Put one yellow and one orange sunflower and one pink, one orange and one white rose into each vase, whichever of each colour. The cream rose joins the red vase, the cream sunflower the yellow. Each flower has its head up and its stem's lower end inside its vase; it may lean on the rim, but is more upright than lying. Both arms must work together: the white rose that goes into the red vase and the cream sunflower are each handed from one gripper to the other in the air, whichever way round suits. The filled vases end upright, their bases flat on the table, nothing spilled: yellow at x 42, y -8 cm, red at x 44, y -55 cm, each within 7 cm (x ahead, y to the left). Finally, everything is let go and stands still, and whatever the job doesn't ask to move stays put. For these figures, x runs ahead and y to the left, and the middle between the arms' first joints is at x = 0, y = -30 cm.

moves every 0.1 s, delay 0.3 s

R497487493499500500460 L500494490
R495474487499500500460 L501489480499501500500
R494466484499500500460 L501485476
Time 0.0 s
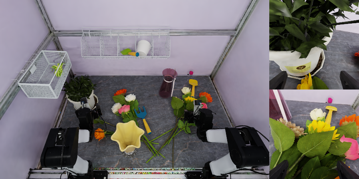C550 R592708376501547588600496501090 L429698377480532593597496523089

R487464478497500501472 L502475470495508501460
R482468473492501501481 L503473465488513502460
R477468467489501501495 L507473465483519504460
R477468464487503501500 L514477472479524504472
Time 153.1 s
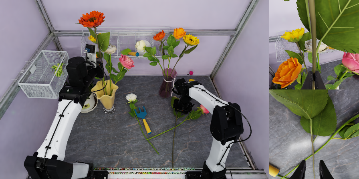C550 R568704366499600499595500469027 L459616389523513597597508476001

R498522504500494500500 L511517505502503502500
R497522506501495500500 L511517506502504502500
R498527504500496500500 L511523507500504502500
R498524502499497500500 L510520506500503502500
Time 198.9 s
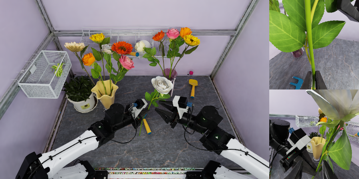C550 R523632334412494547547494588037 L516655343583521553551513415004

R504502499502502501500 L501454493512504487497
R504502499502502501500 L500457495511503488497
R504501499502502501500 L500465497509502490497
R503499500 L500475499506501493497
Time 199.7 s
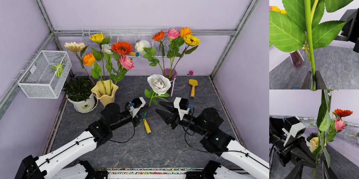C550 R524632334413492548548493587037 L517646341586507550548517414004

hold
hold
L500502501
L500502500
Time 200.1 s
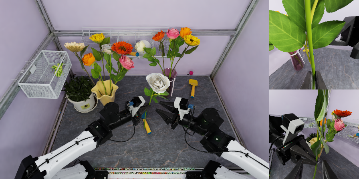C550 R524632334413491548549493587037 L517643342587504550548518414004

L500502500
L500502500
hold
L500502500
L500502500
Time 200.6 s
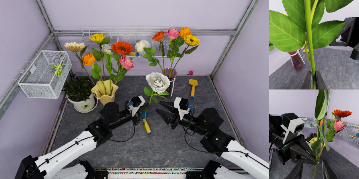C550 R524632334413491548549493587037 L517643342587504550549517414004

hold
L500502500
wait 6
R493499507499500501500
R488498514498500502500
R485496518498500503500
R489491514499500504500
R492483509501500505500
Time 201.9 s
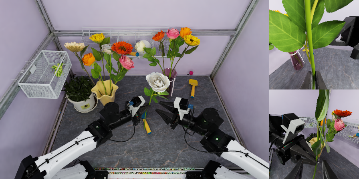C550 R523633334413491548549493587037 L517643342587505550548517414004

R494474506503500507500
R492475506503500506500
R491480507502500505500
R492483507501501504500
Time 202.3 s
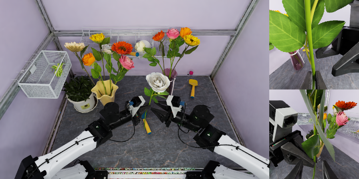C550 R519637339413495548549495587037 L517643342587505550548517414004

R493483507501501504500
R493482507501501504500
R495483507501501505500
R497484506501501504500
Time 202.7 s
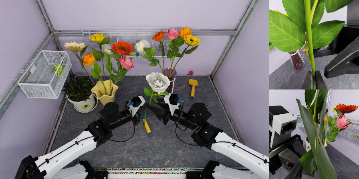C550 R516635340412494547548495588037 L517643342587505550548517414004

R499484504501501504500
R500484503502501504500
R500485503501502504500
R500486503501502504500
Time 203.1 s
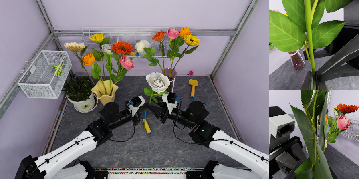C550 R515635341412494547548495588037 L517643342587505550548517414004

R500488503501501503500
R500492502
R500497501
hold
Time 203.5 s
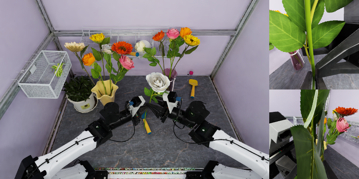C550 R515632342413491548548496587037 L517643342587505550548517414004

hold
hold
R500501501500500500464
R500501501500500500464
R500501501500500500485
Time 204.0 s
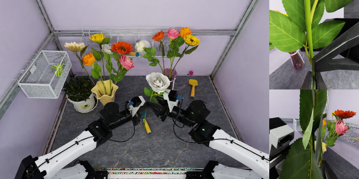C550 R515631342413490548549496587037 L517643342587505550548517414004

hold
hold
hold
hold
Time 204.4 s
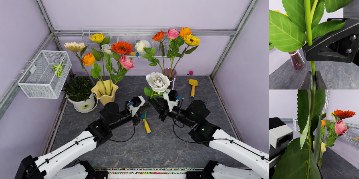C550 R515631342413490549549496587004 L517643342587505550548517414004

hold
hold
hold
L500500501500500500531
L500500500500500500531
L500500500500500500521
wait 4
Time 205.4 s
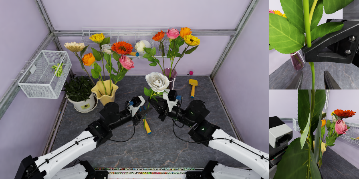C550 R514631342413490549549496587004 L517643342587505550549517414033

hold
L493500496
L486500492
R511490506501503500497 L479500489
R520480513501506499497 L478506488499500502500
R521479513501506499497 L485512491497500503500
R519475517502507499497 L486516493496500504500
R517479522502507497497 L483517495495499504500
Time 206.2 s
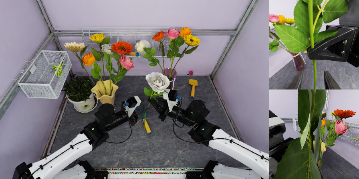C550 R515631343414490549550496586004 L512639340586501551550518415033

R517481531502509496497 L477515497495497503500
R516481535502510496497 L476513497495496502500
R513484536501510495497 L477514500493495502500
R513484536501510495497 L478516503492494502500
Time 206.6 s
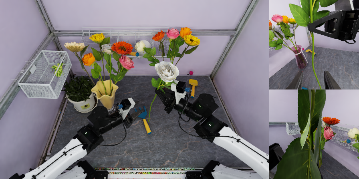C550 R523621349418487556557494582004 L506639338585501553552518417033

R514483536501511496497 L478517507491493502540
R515482536502512496497 L477517508491492501540
R515482537502512496497 L477516509490491501536
R516481538502513496497 L477516509490491500517
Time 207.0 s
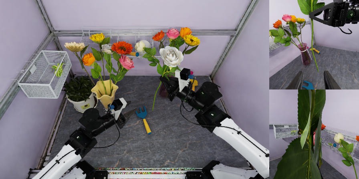C550 R528613360425486564565491575004 L498638338580501559558517421043

R518481539502514497497 L477515508491491500509
R518481538501515497497 L476513508491490500500
R519481538501516497497 L475512507492490500500
R520481539501516497497 L475511507492490500500
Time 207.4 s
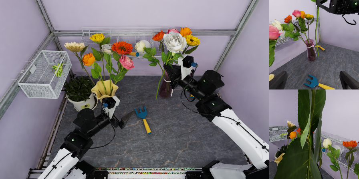C550 R532605371431484571573488568004 L490639341574503567567513427088

R521482539501517498497 L474508506493490499500
R522483540500517498497 L474508506492490499500
R523484539500517498497 L475505505493490499500
R524484539500518498497 L475503504494491498500
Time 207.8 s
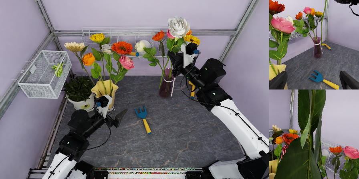C550 R537596381441481578581486557004 L481640343566505575575510434088

R525487540499518498497 L476501503494491498500
R525490542498518499497 L476501503494491498500
R519499532497514498497 L486501501495495498500
R517508532496513498497 L487501501496496499500
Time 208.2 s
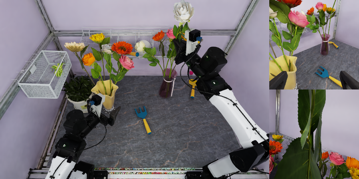C550 R543587392453477585588485545004 L472641345555509583583506444088

R515512530495512498497 L488502501496496499500
R515510532496511498497 L486500501497495499500
R513510525496509498497 L491499500497497498500
R510513520496507498497 L493499500498498498500
